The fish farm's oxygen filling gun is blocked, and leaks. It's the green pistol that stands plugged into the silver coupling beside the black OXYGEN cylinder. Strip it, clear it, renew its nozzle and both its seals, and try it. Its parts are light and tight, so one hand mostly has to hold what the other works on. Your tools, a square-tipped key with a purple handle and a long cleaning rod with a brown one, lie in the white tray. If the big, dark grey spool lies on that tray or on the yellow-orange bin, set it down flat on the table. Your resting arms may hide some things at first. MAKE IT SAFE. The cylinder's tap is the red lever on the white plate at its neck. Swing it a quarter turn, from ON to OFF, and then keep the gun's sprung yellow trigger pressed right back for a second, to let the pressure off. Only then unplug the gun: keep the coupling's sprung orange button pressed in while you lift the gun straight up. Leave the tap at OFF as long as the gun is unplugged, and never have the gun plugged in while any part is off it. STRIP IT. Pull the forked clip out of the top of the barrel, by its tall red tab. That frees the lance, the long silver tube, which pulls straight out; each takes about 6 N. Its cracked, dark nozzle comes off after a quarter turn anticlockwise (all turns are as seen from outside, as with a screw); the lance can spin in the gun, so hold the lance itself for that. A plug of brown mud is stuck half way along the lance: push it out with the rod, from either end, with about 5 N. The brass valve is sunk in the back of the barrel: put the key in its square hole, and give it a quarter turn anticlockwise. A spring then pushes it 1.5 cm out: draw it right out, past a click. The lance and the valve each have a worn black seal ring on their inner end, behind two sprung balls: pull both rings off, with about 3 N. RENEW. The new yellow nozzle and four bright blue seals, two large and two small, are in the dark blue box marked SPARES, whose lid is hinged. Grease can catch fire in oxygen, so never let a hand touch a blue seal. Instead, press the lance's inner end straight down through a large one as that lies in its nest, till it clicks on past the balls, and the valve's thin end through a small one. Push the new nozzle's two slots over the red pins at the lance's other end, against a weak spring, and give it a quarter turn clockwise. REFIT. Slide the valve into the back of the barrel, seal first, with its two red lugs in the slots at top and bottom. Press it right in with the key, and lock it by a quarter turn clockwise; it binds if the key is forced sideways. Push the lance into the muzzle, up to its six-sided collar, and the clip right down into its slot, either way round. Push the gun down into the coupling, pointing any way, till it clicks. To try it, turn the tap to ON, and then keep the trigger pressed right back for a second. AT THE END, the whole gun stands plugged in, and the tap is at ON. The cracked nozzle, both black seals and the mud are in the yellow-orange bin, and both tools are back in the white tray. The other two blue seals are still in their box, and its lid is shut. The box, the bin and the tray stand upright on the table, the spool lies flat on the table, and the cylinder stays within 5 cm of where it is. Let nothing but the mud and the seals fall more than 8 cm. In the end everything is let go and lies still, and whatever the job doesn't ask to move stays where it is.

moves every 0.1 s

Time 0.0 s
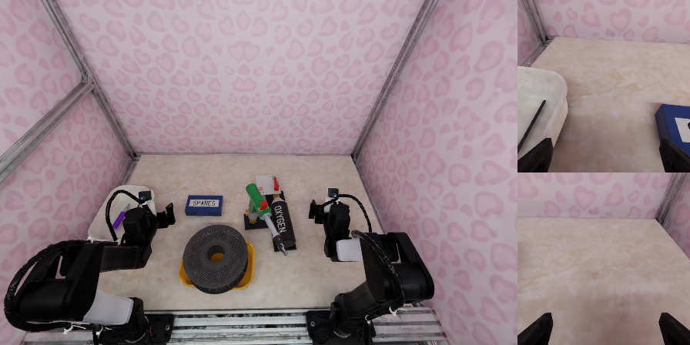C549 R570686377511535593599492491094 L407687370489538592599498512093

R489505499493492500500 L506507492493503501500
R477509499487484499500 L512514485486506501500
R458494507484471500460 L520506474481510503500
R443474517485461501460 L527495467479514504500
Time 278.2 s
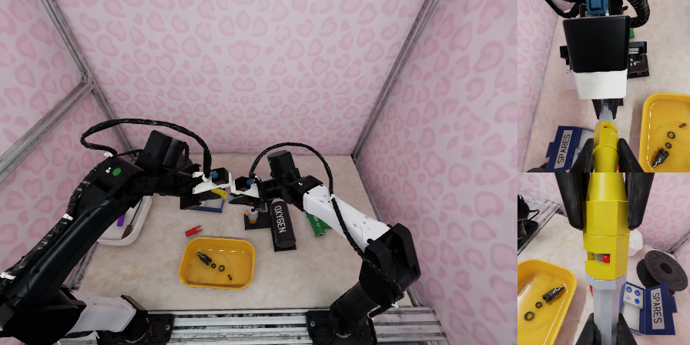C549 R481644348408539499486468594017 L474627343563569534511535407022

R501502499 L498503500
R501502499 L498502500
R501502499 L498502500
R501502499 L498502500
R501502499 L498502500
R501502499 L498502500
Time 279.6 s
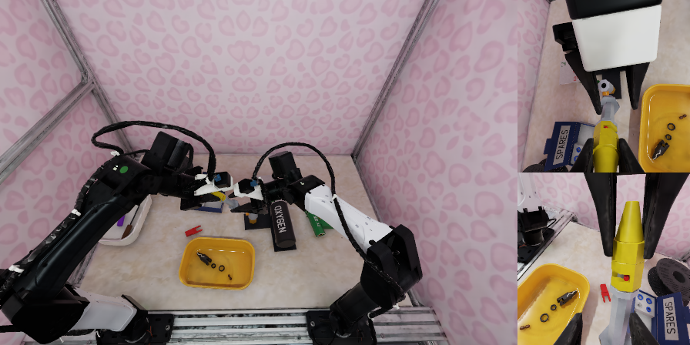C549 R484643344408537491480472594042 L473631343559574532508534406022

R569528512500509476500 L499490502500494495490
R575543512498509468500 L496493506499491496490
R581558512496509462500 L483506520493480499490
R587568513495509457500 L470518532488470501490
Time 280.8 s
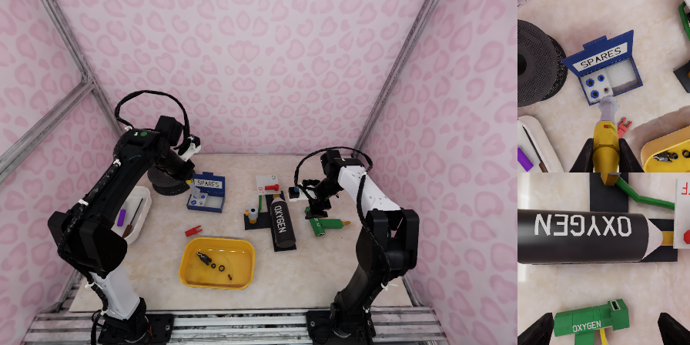C549 R548678365466594510490486598092 L439653379512593535591504458022

R599556507491509457500 L475532533492476502490
R594553503489508460500 L488531519496488500490
R571541493488506470500 L494524502497495501490
R551531484487503479500 L496519497496498501490
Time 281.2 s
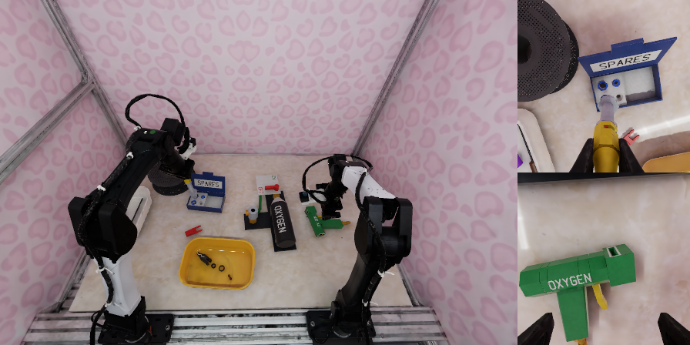C549 R567690371491599509496491599092 L435662384507595530596503471022

R535519481488501484500 L496510497498499501490
R528515480489500487500 L496503498
R526514480489500488500 L496502499
R525514480489500488500 L496500499
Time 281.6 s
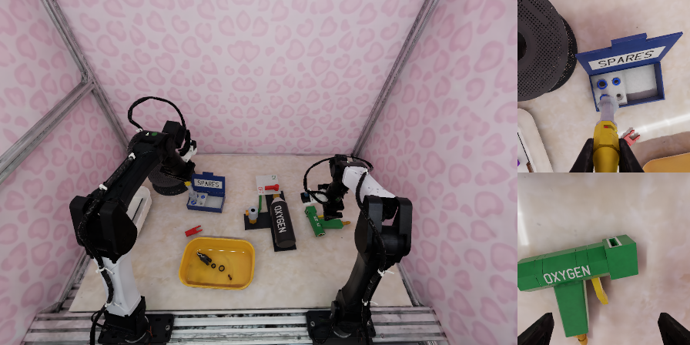C549 R569691371493599509496491600092 L435664384507595529596502471022

R525514480489500488500 L496499499
R525514480489500488500 L496499498
R522513480490500489500 L496499498
R519509483492500491500 L496499498
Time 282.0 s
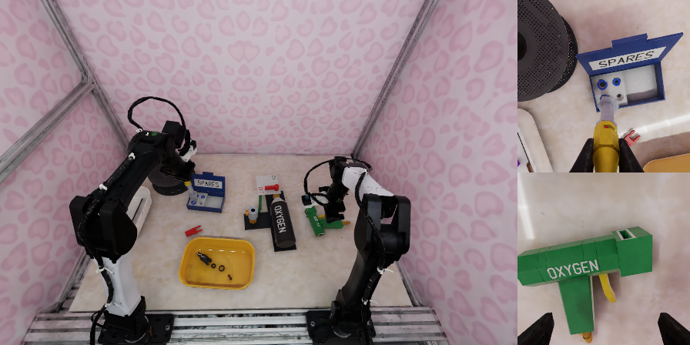C549 R571693369497600504495496600092 L435664384506595529596502471022

R515506487494501492500 L497499498
R510503492496500494500 L498499498
R505502496498500496500 L499498498
R502501498 L499498498
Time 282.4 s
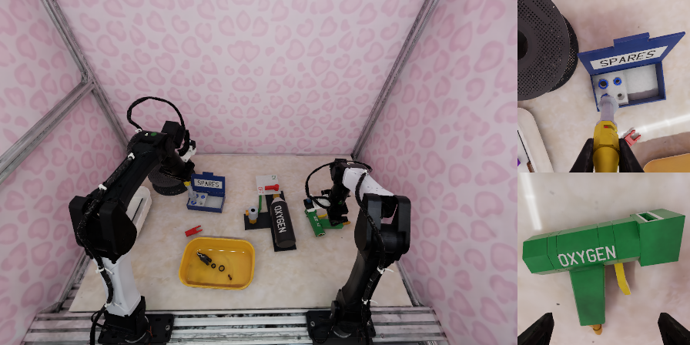C549 R575694366503600499496501600092 L435664384506595529596502471022

L499499498
hold
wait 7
L498500501
L496500501499499500490
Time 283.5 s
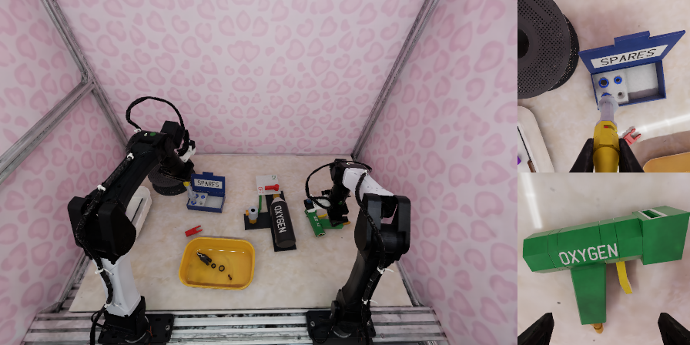C549 R575694366504600499496501600092 L434664383506596529596502472022

L496500501
L498500501
L500499502
L502499503
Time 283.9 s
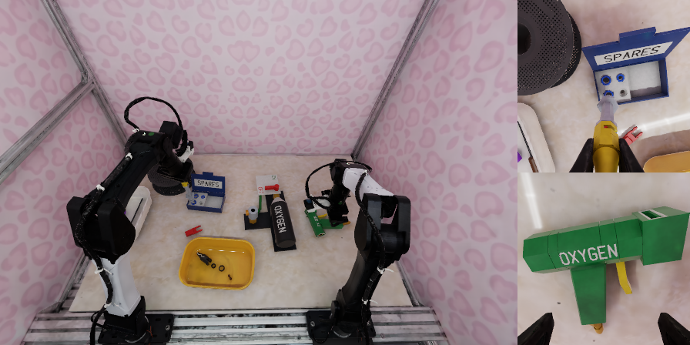C549 R575694366504600499496501600092 L433664383506596528596502472022

L502499503
L502499503
L502499503
L502499503
L501500503
L501501502
L501502501
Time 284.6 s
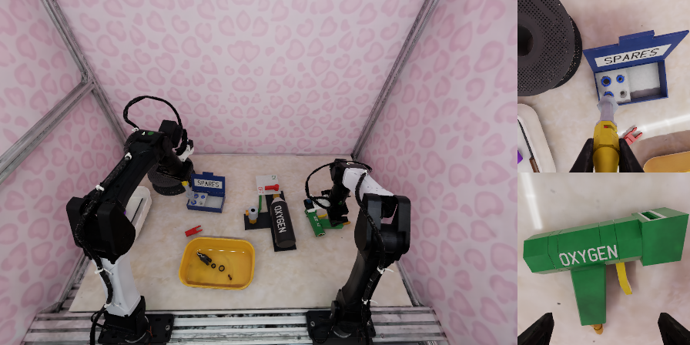C549 R575694366504600499496501600092 L433663383506596529596502473022

L501503501
L501503501
L501503501
L501503501
R500505505502500500500 L500506501
R501510509504500500500 L500509501498500501490
R500520508504500500500 L500513502497500501490
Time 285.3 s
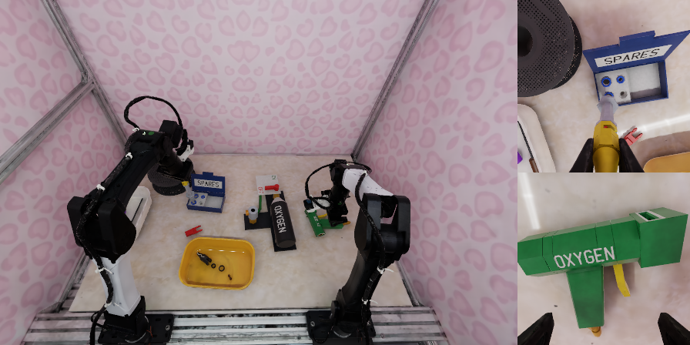C549 R575696367504600501496499600092 L433664383506596528596502472022

R500528507503500500500 L501517502496500501490
R500530504 L501519502495500501490
R500526504501500500500 L500518502495500501490
R500517504 L500517501496500501490
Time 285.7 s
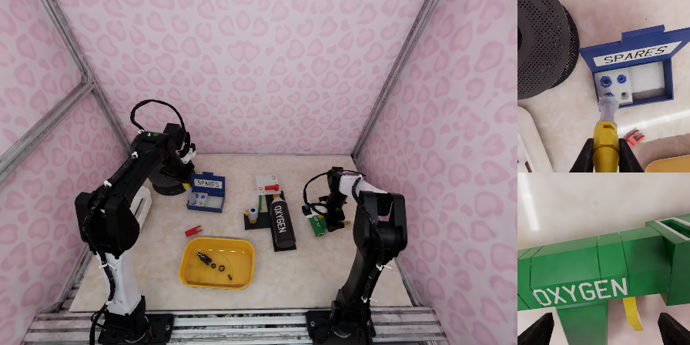C549 R575705366504600500495500600092 L433669384505597524596502472022

R500510504 L500518500495500501490
R500505501501500500500 L500514498496500501490
R500503499499500500500 L499514498496500501490
L499514497496500501490
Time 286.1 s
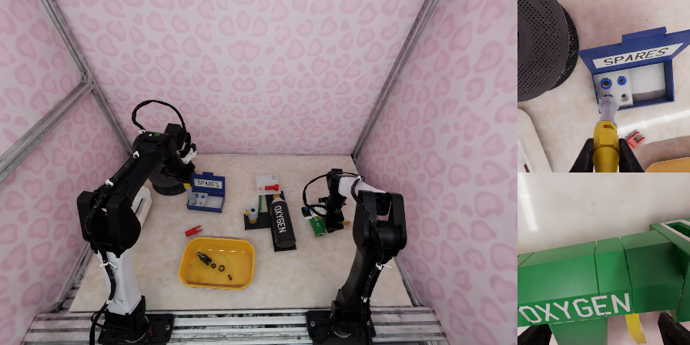C549 R575707366504600501495500600092 L434669385505597524596502472022

L499514497496500501490
R500500499499500500460 L499514497496500501490
R500500498500500500460 L499514497496500501490
R501500495500500500460 L499511497497500501490
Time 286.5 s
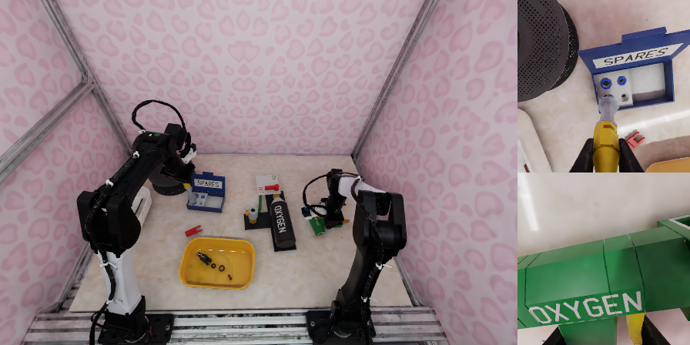C549 R575707365504600499495501600050 L434669385505597524596502472022

R502500493500500500460 L499508497
R502499495501500500460 L499502496499500500490
R501500495501500500460 L499497496500500500490
R501500495500500500460 L499489495502500500490
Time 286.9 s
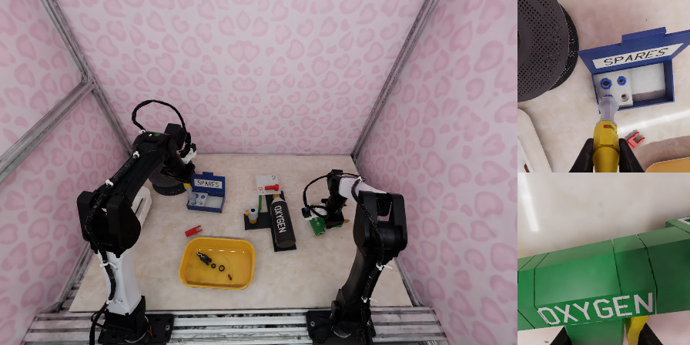C549 R575707365503600500496500600045 L434669385505597524596502472022

R501500495 L499483494504500499490
R501500495 L498477493505500499490
R501500495 L498471491506500499490
R501500495 L498471489505500499490
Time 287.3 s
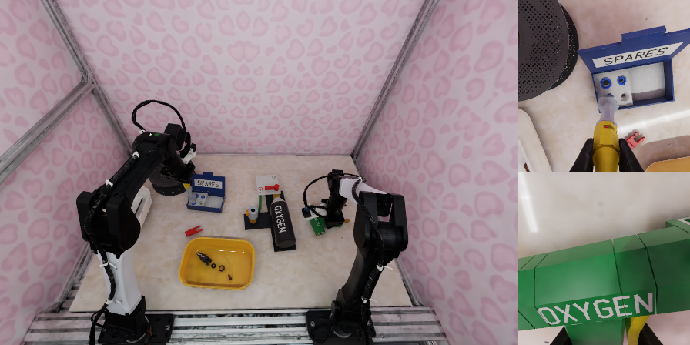C549 R575707365503600501496499600045 L433669385505597524596502472022

R501500495 L498470486503500499490
R501500496 L498463491505500499490
R501500496 L500456496507500499490
R501500497 L500457496508500499490
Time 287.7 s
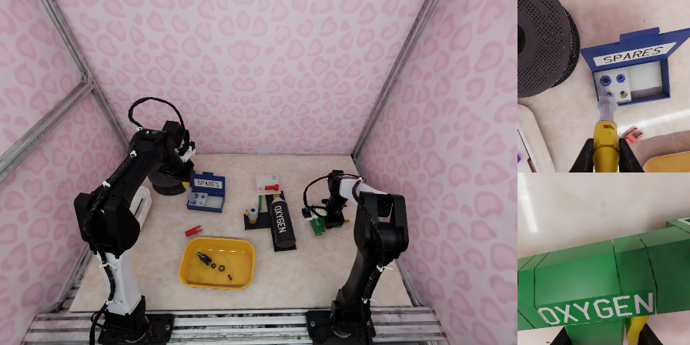C549 R575707364503600501496499600045 L433665384505597525596502472022

R501500497 L500467496507500499490
R501500497 L498477494504500499490
R501500497 L498478494504499499490
R501500497 L499477495505500499490
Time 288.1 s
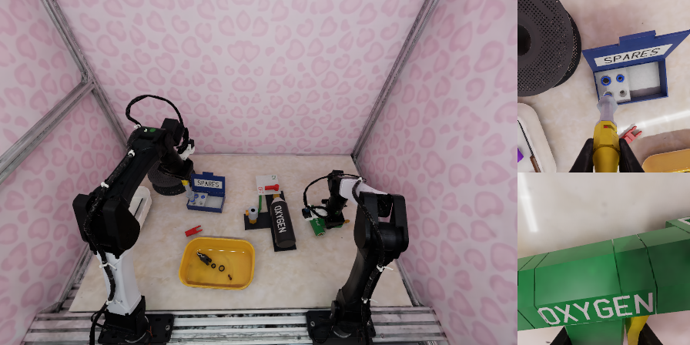C549 R575707364503600501496499600045 L433664384505597525596502472022

R501500497 L500477497506500499490
R500500497 L499477497506500499490
R500500498 L500479498505500499490
L500485499504500499490
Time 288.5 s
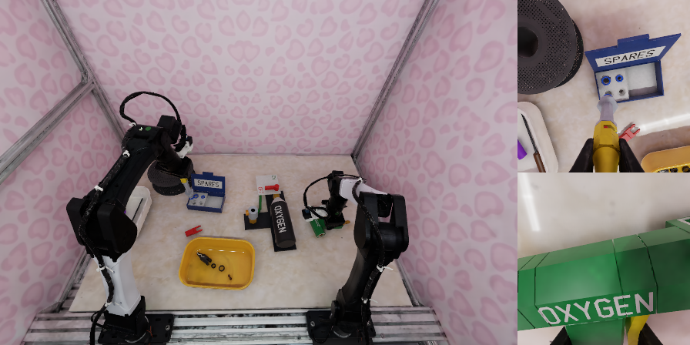C549 R575707363503600500495501600045 L433658383506595529596502472022

L500495501
L500503500
L500505501
L501505501
L500505501
L500505501
L500505501
L500505501
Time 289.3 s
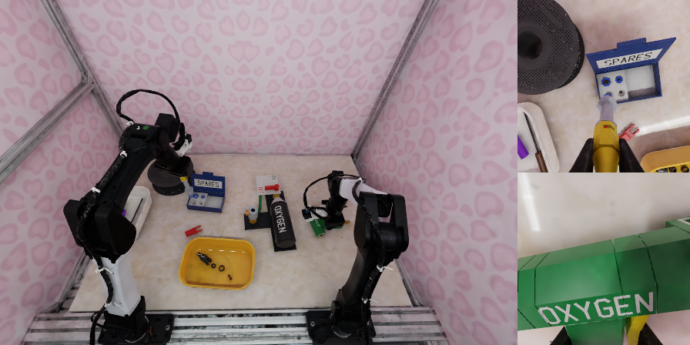C549 R575707363503600500495501600045 L433657383506595531596503473022

L500504501
L500503502
L500502502
L500502501
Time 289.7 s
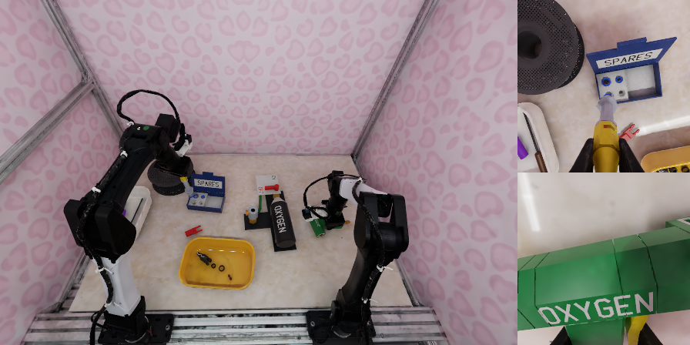C549 R575707363503600500495501600045 L433657383506595531596503472022

L500502501
L500502501
L500502500
R500491497499500500490 L508498489497501497490
R500483493497500500490 L517493478495502494490
R497469499505499499490 L530483461495504491490
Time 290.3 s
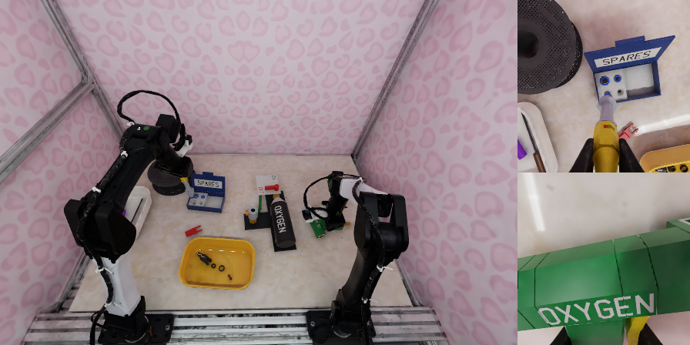C549 R575706361503600495495505600045 L435658382508595529596501472022

R496455509515498498490 L542471447497506487490
R490439509532497496490 L554461436500507485490
R485430501543496494490 L558455433503507483490
R479428488549494494490 L558461431501507482490
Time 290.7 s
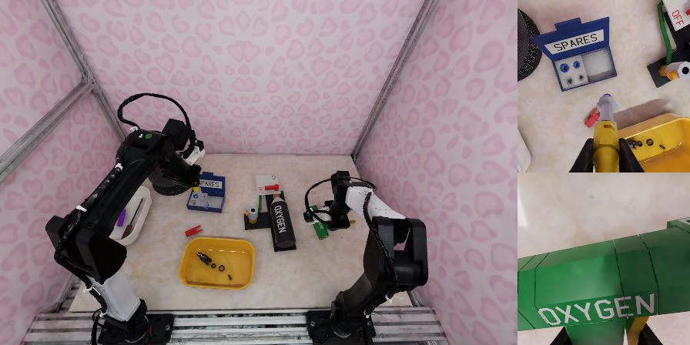C549 R572692354507598516492484598045 L451649364521594528592491462022

R479426487553494494490 L556470430498507483490
R483427489556496493490 L553472429495508483490
R486426490558498492490 L550470426493509484490
R487427490561501493490 L542458430493511483490
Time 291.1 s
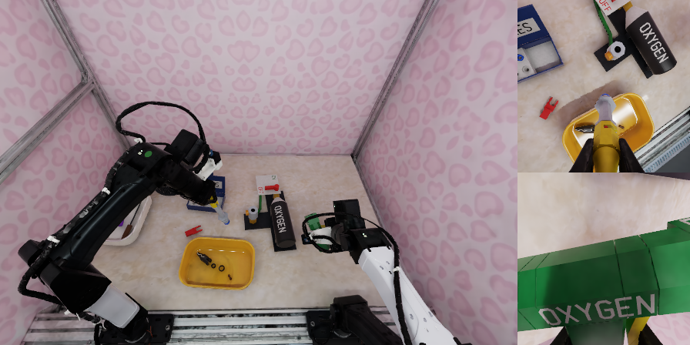C549 R566676339510580559480444580045 L469641343537590523584478451022

R488427489563503494490 L533449432493512483490
R486433494560506499490 L523446454497510484490
R485435497557508504490 L517445471502508484490
R474445501550509512490 L512467485503504488490
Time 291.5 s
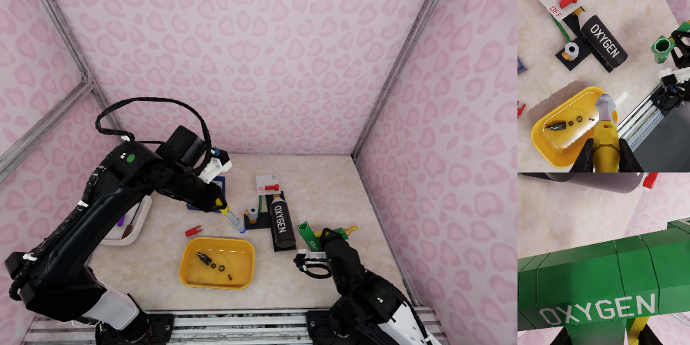C549 R557668331504544590464417543045 L478627332551584519575467442022

R464451500547509519490 L511488493503501493490
R455461501538508525490 L507500493500500496490
R450468502530508529490 L504501494499500498490
R450474504522508530490 L501494496
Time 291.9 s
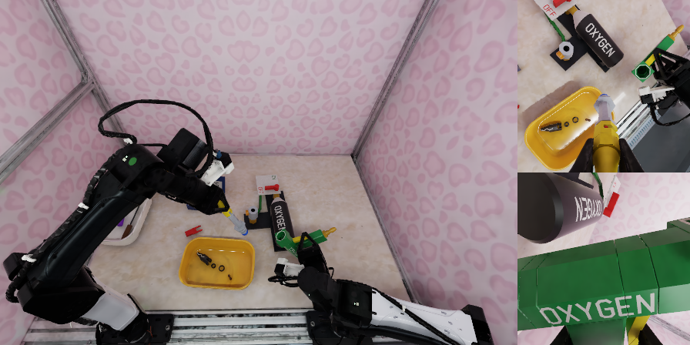C549 R540669330497520598458411517045 L479629331552584517574466442022

R446478504518506531490 L501491496501500497490
R442487503514503527490 L501491496501500497490
R438496503510502523490 L501491496501500497490
R450499503507501518490 L501491496501500497490
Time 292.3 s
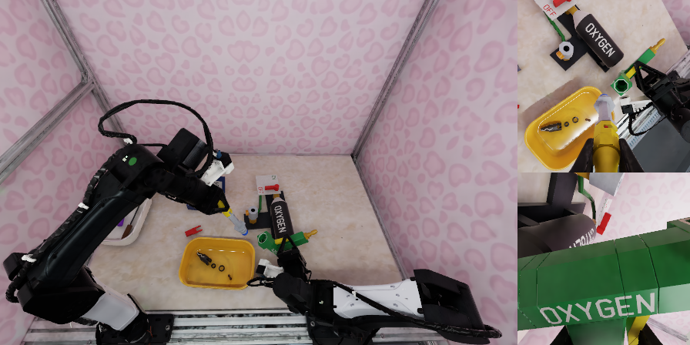C549 R526677331497516599453413513045 L479629331552584517574466442022

R464493503506501516490 L501491496501500497490
R479471503507503525490 L501491496501500497490
R483464503507503527490 L500491496502500497490
R487469502507503523490 L500492497502500497490
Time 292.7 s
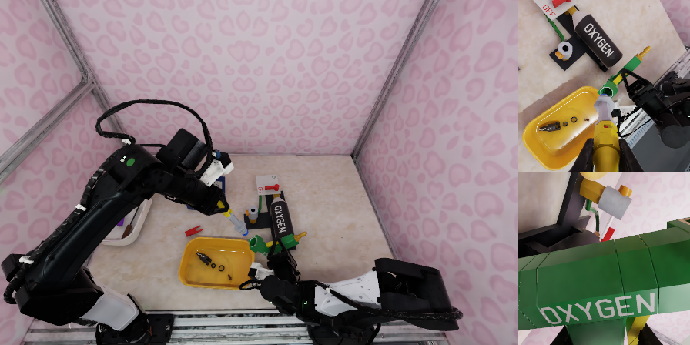C549 R521679331496516599453412512045 L479628330552583518574466442022

R490473502506503521490 L501494498
R491474501506503519490 L502498501
R492476501505503518490 L503501502
R493477501505503517490 L502501502
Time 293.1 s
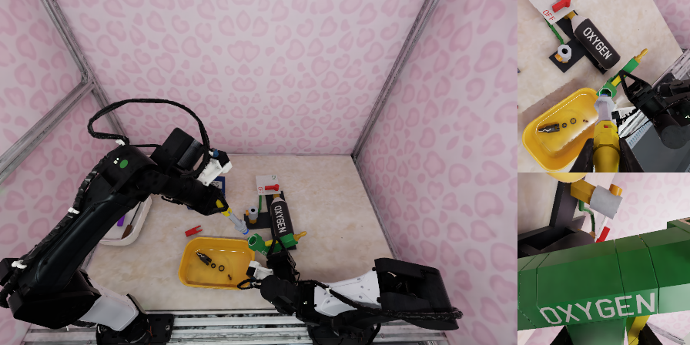C549 R520677331496514599458410511045 L479626330554582519574465442022

R494480502504502515490 L502502501
R496485501503502513490 L501502501
R497489501502501510490 L501502501
R497492500502500508490 L501502501
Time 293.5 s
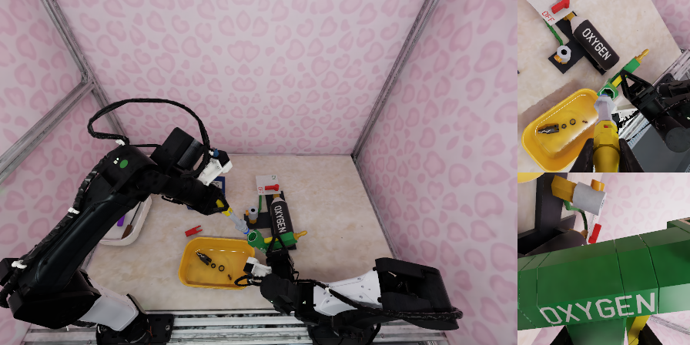C549 R519673331497511599466406509045 L479626330554582519573465442022

R498495500501499505490 L501503501
R498498500 L501502501
L500503501
R500503500 L500503501
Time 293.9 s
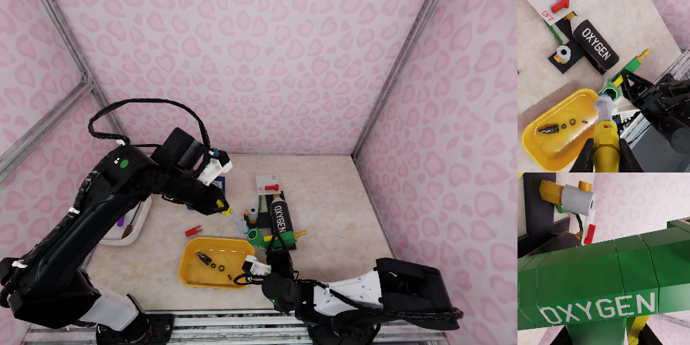C549 R519671331497509600471405508045 L479626330554582519573465442022

R500503500 L500502501
R500503500
R500503500
R500503500
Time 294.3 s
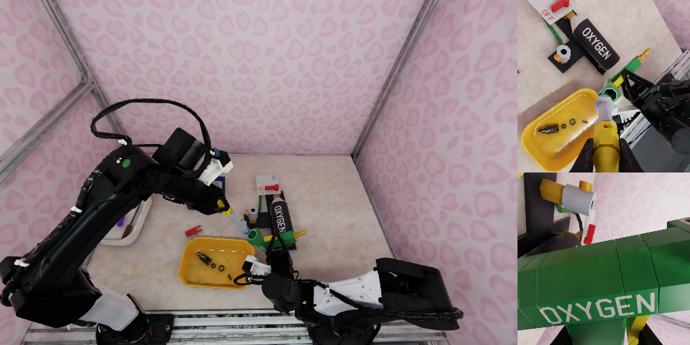C549 R519671331497509600470405508045 L479627330554582518573465442022

R500503500
R500503500
R501503500
R501503500
R501502500
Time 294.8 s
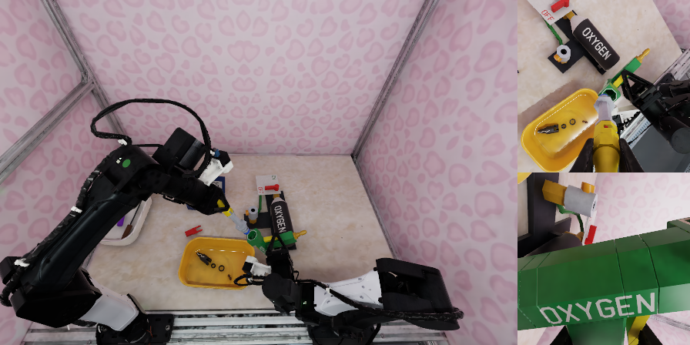C549 R519672331496510599469405508045 L479627330554582518573465442022

hold
hold
hold
L500499499498501498490
L501498499497501495490
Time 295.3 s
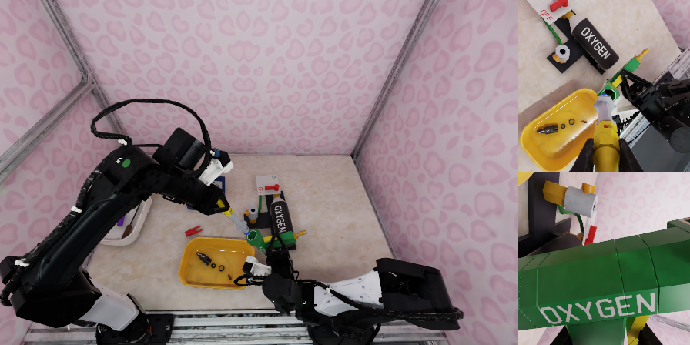C549 R519672331496510599469405508045 L480626330555582517573464442022

L501499498497502496490
L500500499499501497490
hold
hold
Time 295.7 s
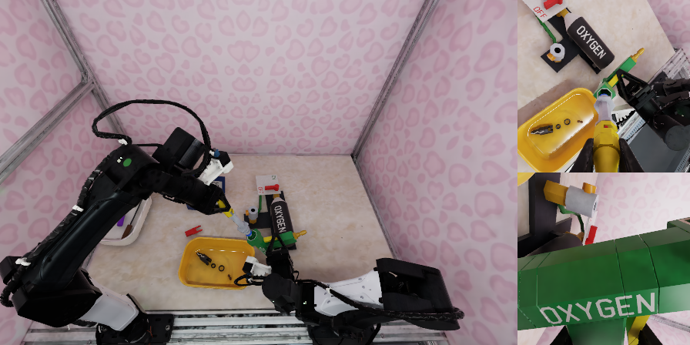C549 R519672331496510599469405508045 L480627330557581515571460442022

L499498500
L499498499
L498498499
L498498499
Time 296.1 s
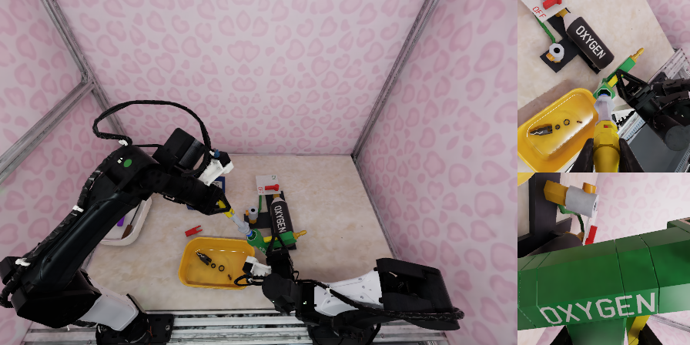C549 R519672331496510599469405508045 L480627330557580515571460442022

L498497500
L499498500
hold
hold
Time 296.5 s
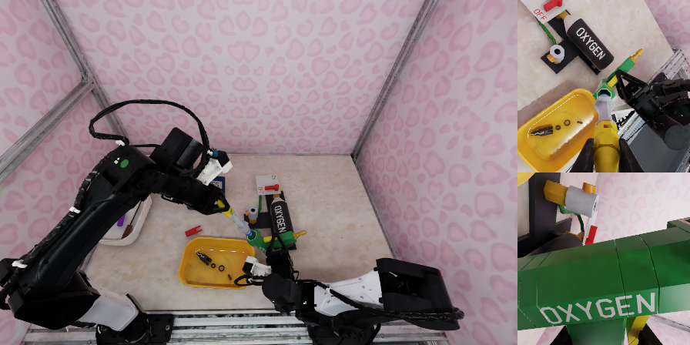C549 R519672331496510599469405508045 L480626330558580516571460442022

hold
R499498500500500501490
R497496500500501502490
R494492501501501504490
R491489502501501505490
R488484503502501507490
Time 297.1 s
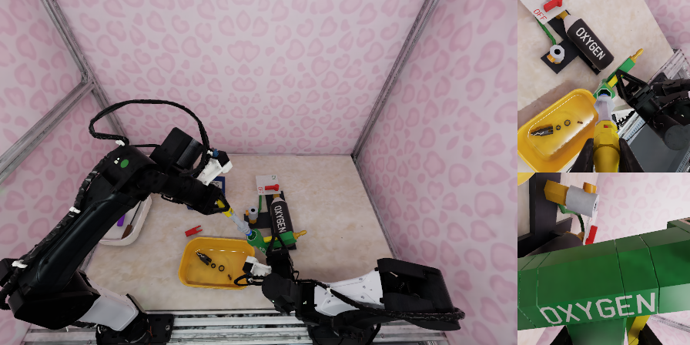C549 R518672331496510599469405508045 L480626330558580516571460442022

R486481503502501508490
R487481503502501507490 L501500501
R488482503502501506490 L502500501
R491485502501502504490 L504501502
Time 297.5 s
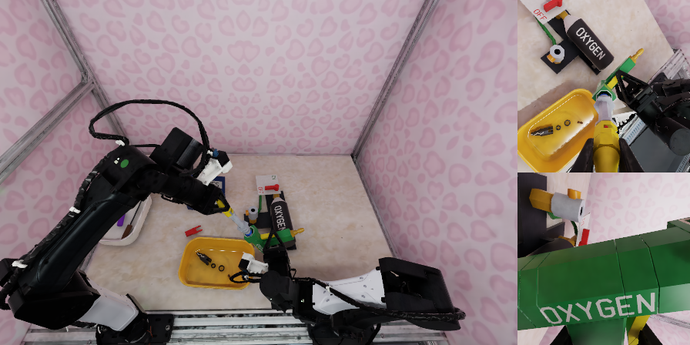C549 R516668332495509600474404507045 L480626330558580516571460442022

R493487501501502502490 L506502503501500499490
R494487500501502503490 L506505502
R495488499502502504490 L505509501499500500490
R494485499502502508490 L503512498498500502490
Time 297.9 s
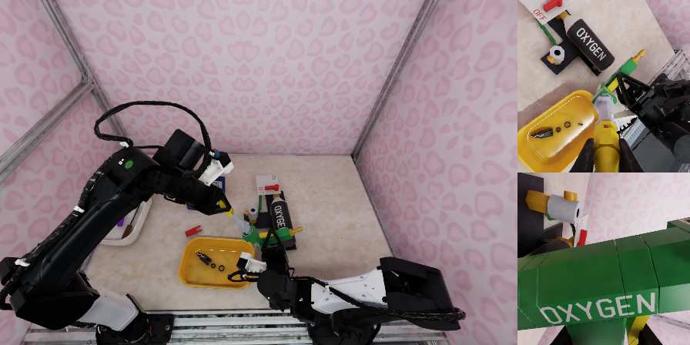C549 R515667332496509600473404507045 L481628330558580516571460442022

R492481500503501512490 L502511496497500502490
R492478500503501514490 L503512495497500503490
R492477500503501515490 L502513496496500503490
R492478500503501514490 L502514495496500503490
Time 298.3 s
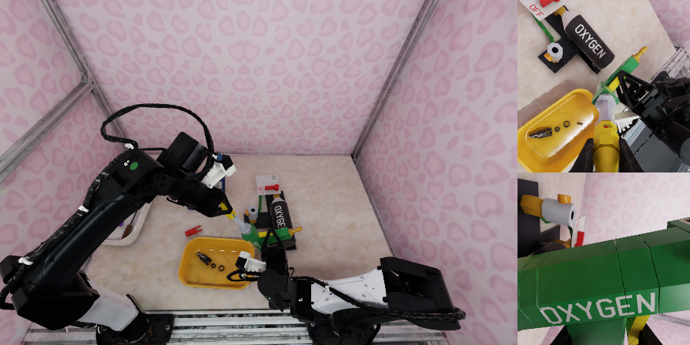C549 R514666332495508600477403507045 L481630330557581514570460441022

R491476500503501515490 L502517496495499504490
R491478500502501513490 L503516496496499503490
R492480500502501511490 L504513498497499503490
R495486500502501507490 L503508499499499502490
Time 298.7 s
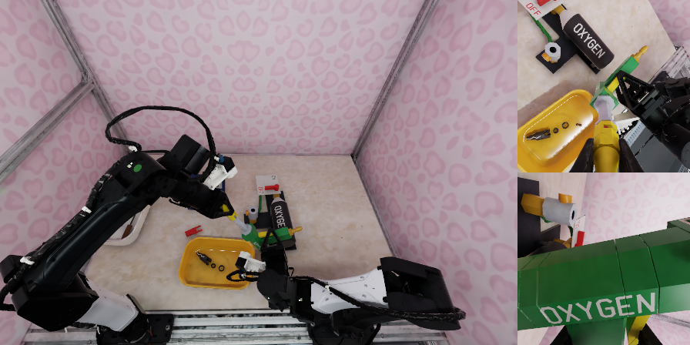C549 R514666332495508600475403507045 L482631330558580514570460441022

R497490500501501503490 L502502501500498500490
R499494500501502501490 L500501501
R500497500501502499490 L499499501501498500490
R500496500 L498499500
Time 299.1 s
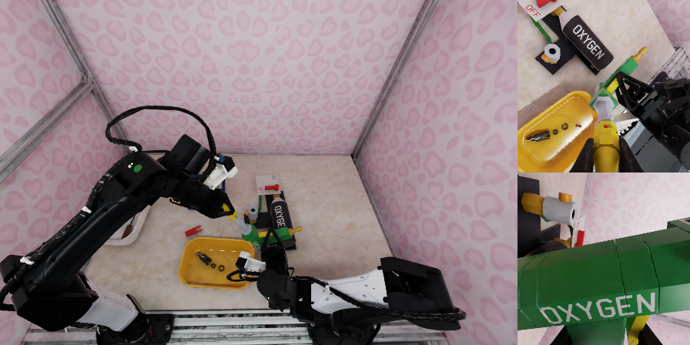C549 R514666332496508600475403507045 L483631330558580514570460441022

R499496500501502501490 L498499499
R499496500 L498500499
R499496500 L498501500
R499496500 L498501500
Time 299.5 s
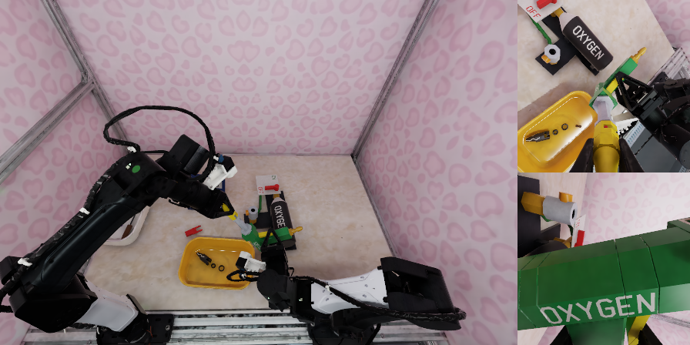C549 R514666332496508600475404507045 L483631330559580515570460441022

R499496500
R499496500
R499496500 L498501500
R498497500 L498501500
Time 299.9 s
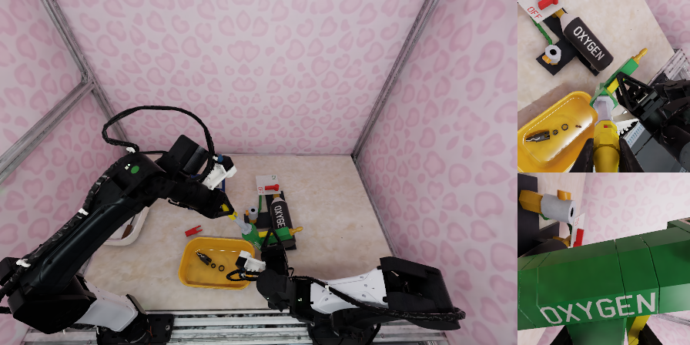C549 R514665332497508600475403507045 L482630330559580516570460441022

R499497500
R499498500 L500502500
L500502500
hold
